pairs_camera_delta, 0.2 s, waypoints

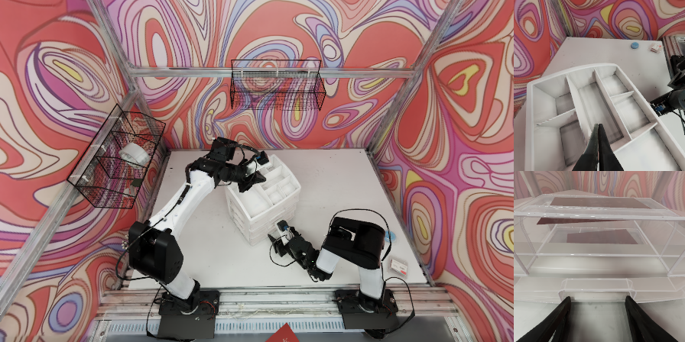R 81 257 906, -52 -33 79, 82 -46 35, 66. L 20 30 769, 79 19 58, 22 79 -57, 0. Camera 879, 0 -63 -77

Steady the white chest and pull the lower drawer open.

R: position x=+5 y=+4 z=-10 rotation rx=+0.5 ry=-1.5 rz=+0.6 grip=+6 | L: position x=-11 y=+18 z=+21 rotation rx=-3.7 ry=-4.4 rz=+0.7
